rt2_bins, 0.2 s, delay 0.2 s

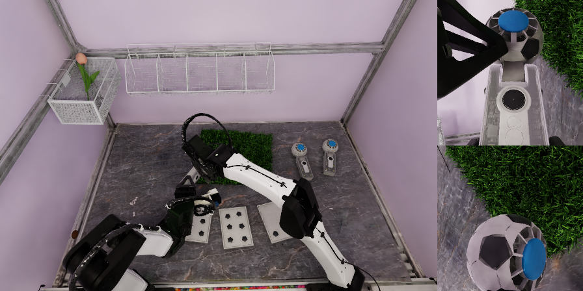R 410 116 124, 56 17 -81, -61 -58 -54, 18. L 343 167 113, 97 -4 -22, -22 -4 -97, 46. Camera -120 67 878, 64 -1 -77, -2 -100 -1

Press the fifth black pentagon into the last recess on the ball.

0 129 127 128 128 128 128 224 128 127 129 127 127 126 254
